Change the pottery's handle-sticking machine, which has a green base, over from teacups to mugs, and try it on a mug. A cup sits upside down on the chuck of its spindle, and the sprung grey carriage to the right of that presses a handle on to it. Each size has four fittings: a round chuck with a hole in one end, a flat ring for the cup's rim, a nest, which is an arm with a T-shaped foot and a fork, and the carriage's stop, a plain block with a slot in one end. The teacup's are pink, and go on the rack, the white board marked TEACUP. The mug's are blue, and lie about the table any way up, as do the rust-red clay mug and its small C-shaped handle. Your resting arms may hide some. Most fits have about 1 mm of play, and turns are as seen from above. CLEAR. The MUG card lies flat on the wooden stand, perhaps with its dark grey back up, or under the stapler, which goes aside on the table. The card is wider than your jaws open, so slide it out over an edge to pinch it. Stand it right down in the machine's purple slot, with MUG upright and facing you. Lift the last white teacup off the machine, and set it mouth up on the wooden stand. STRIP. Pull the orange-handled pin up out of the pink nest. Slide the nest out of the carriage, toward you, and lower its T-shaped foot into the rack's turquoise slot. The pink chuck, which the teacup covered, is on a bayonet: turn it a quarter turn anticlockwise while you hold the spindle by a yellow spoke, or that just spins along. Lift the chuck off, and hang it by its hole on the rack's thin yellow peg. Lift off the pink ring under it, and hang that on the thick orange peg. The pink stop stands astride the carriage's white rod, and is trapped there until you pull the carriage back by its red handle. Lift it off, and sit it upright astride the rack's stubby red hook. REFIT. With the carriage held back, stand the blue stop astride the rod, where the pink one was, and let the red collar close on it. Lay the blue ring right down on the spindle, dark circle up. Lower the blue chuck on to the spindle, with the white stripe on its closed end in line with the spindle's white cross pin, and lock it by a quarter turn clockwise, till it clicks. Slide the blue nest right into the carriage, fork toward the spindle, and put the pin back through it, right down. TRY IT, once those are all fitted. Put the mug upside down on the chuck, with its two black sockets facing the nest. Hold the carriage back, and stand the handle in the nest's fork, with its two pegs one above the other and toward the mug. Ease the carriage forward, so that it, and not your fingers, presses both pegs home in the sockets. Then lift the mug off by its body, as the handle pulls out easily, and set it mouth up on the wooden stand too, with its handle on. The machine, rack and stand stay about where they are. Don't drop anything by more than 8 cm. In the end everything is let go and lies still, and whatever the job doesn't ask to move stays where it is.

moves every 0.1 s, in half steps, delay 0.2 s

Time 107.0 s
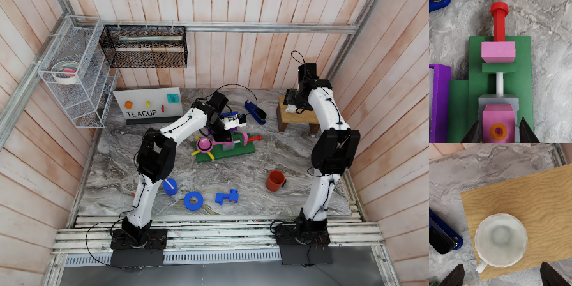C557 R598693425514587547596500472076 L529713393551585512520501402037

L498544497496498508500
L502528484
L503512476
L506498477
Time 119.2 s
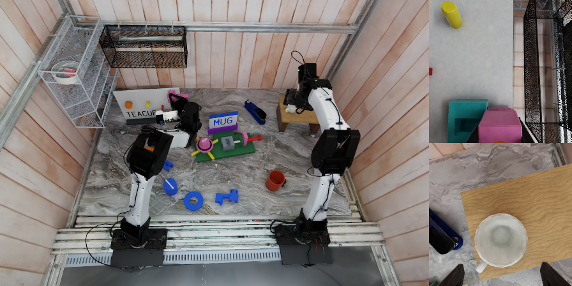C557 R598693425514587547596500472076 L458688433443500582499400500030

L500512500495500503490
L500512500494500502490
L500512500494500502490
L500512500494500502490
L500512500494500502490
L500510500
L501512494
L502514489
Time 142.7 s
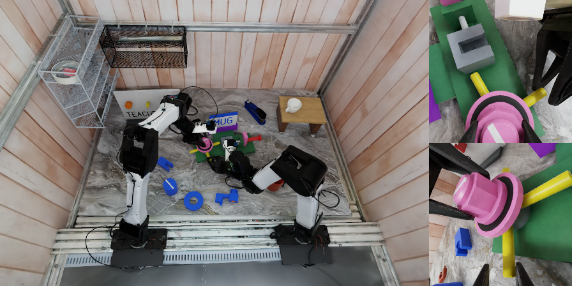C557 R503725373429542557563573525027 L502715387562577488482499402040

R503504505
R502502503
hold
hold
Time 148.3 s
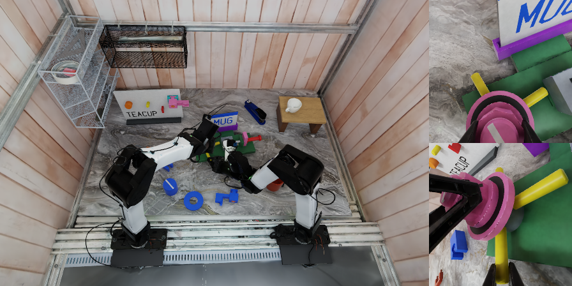C557 R503726374430542558564573523018 L501715393510578561598503481040

L503478498502508496490
L505472497502508496490
L505468497502508496490
L505462497502508496490
L505462497502508496490
L505462497502508496490
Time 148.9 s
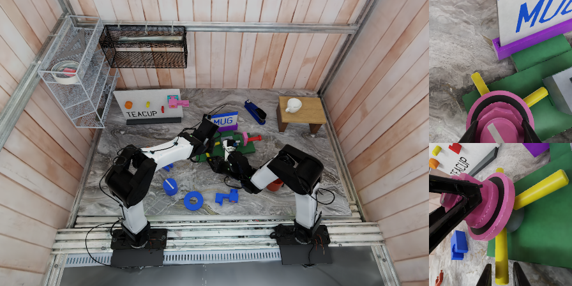C557 R503726374430542558564574523022 L501715393510578561598503480040

L505464497502508496490
L505466497504506495490
L505466497504506495490
R498496501 L503466498504506495490
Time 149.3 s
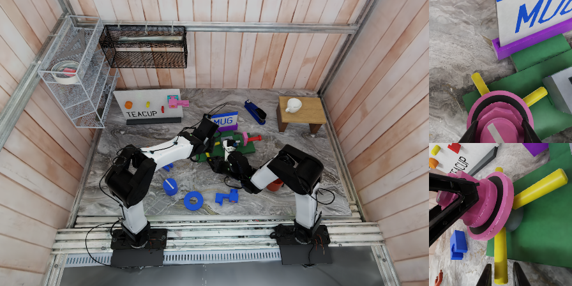C557 R503727374431543558564573523022 L502714393510579561598503480040

R498494501 L503466498504506495490
R498494501 L503468498505504497490
R498494501 L502476499
R498494501 L500492500
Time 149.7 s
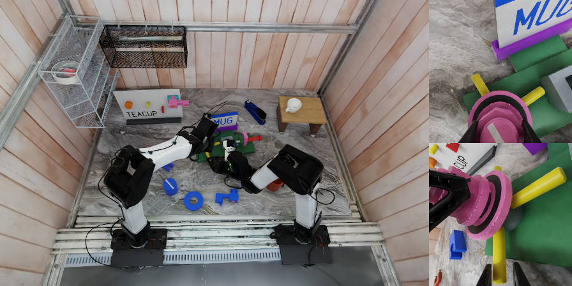C557 R503727374431543558564573522022 L502711393512578561598502478040

R498494501 L501504502
R498494501 L502506503
R500496500 L502506503
L502506503
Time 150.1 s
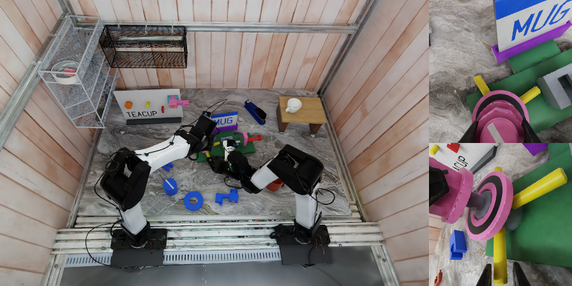C557 R503727374431543558564573523022 L501709392513578562597502478040

L502506503
L502506503
L502506503
L502506503
L502506503
L502506503
L501504502
hold
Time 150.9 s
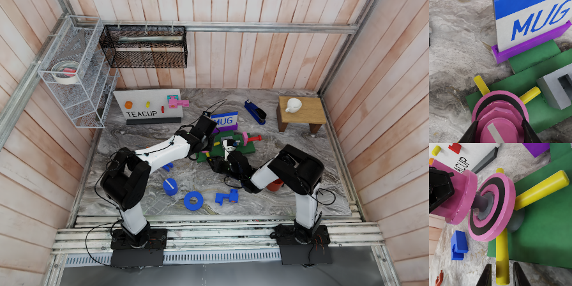C557 R503726374430543558564573523022 L502710392513578562597502477040

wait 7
R516494487 L494488494495500503490
R530488473 L490478488491498504490
R542480465 L493442507501492497490
R541474464 L498410526511484488490
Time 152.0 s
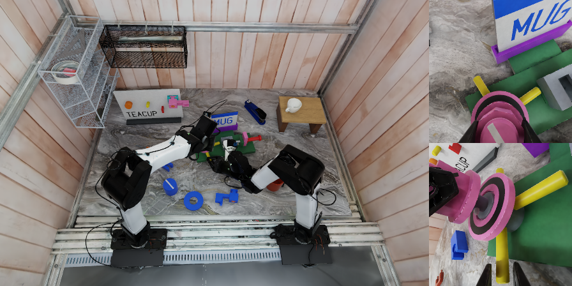C557 R505726373431543558564573523022 L502709392512578561597503478040

R526484478 L479404545526464474490
R515502486 L454406557537446461490
R507518493 L417430559543428453490
R507522493497498495500 L387444565550416445490
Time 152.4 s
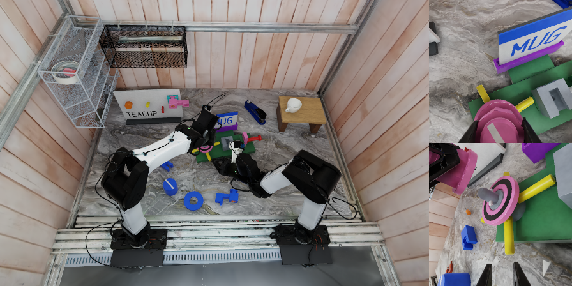C557 R509720369429539559562575524022 L502702396511575566599498485040

R507522493497500495500 L368450565556408439490
R507522493497498495500 L364446563561406433490
R504518495 L365432557571408429490
R502514499 L363422554576410426490
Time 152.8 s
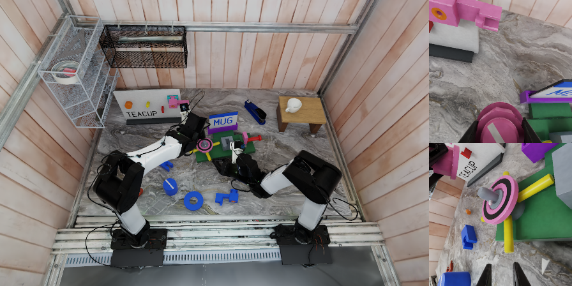C557 R510720368430540559562574524022 L485700404496561579595479521040

R501512497 L361418544583412426490
R499510498 L361420536585414425490
R499506498 L362432526589418427490
L365448520588420430490
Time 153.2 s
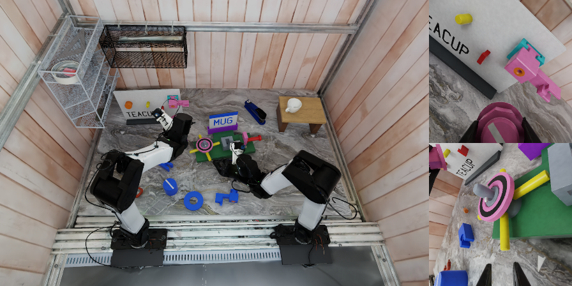C557 R510721368430541558563574524022 L463696411473540588568443546040

L372480517581428437490
L381498516575434443490
L409518526561448458490
L434534534546460468490
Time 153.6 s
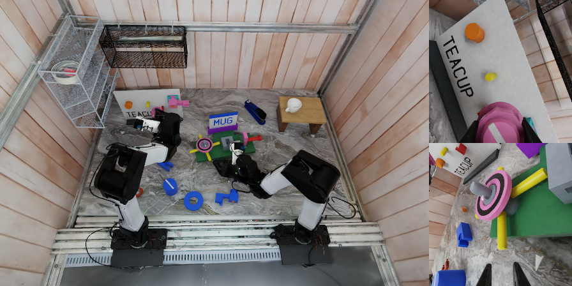C557 R510722368430542558564573524022 L442692414448519583529412538040

L464522543533476478490
L476504544524486486490
L484486530519492492490
L487480516514494496490
